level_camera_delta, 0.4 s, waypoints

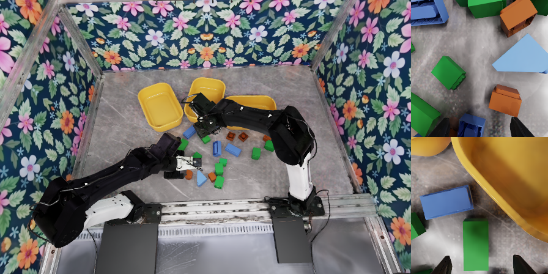R -12 823 484, -21 93 31, 84 1 54, 56. L -95 831 317, 41 88 23, 1 25 -97, 56. Camera 896, -1 88 48, 100 1 0

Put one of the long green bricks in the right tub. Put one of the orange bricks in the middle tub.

R499514496495497496501 L512498486491518508501
